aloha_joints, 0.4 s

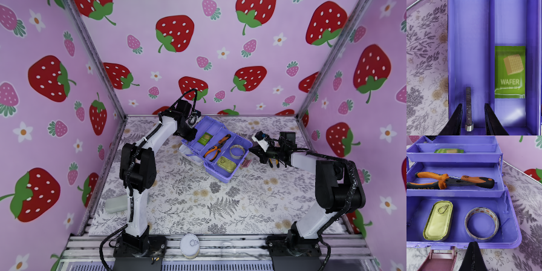R joints 0 98 51 1 -46 -37, 401 -186 117, 49 71 -50, 82 -57 0, 0. L joints -20 121 108 -53 8 14, 468 114 145, 34 -26 -90, -59 -81 1, 28. Camera -124 53 877, 63 0 -78, -1 -100 0
[-0.341, 2.104, 1.886, -0.921, 0.136, 0.251, 0.30, 0.004, 1.718, 0.890, 0.020, -0.808, -0.638, 0.00]

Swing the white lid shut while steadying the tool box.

[-0.121, 1.707, 1.169, -0.138, 0.505, 0.221, 0.22, 0.004, 1.718, 0.890, 0.020, -0.808, -0.638, 0.00]
